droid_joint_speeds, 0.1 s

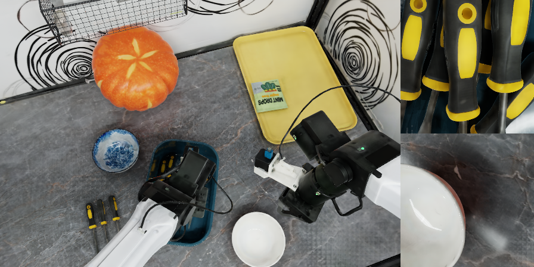R joints 10 80 57 -65 -18 -23, 220 -213 121, -1 31 -95, 55 -79 -26, 25. L joints -47 122 84 -36 -6 -18, 327 -23 27, 27 -14 -95, -48 -88 -1, 4. Camera 148 -3 754, 41 -13 -90, -31 -95 0

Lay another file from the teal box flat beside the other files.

[0.00, 0.00, 0.00, 0.00, 0.00, 0.00, 0.70, -0.01, -0.12, 0.02, -0.14, 0.00, -0.01, 1.00]
